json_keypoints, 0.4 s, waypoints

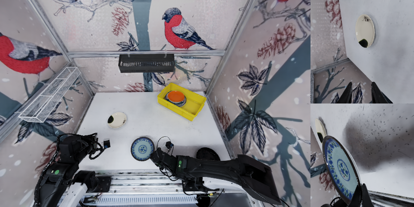R 136 -34 79, 44 56 -70, -43 -55 -71, 4. L 218 297 175, 82 0 -57, -57 1 -82, 30. Camera -52 -56 795, 64 0 -77, -1 -100 -1
{"right": {"points": [83.2, -101.7, 162.6, 141.5, -27.7, 87.3, 130.9, -41.1, 69.9]}, "left": {"points": [119.7, 296.6, 243.1, 204.0, 296.8, 154.0, 232.6, 296.5, 195.2]}}

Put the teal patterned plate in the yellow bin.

{"right": {"points": [208.8, -168.1, 195.4, 273.0, -101.9, 117.9, 263.4, -112.3, 103.7]}, "left": {"points": [119.6, 296.5, 243.0, 203.7, 296.8, 153.6, 232.8, 296.5, 195.6]}}
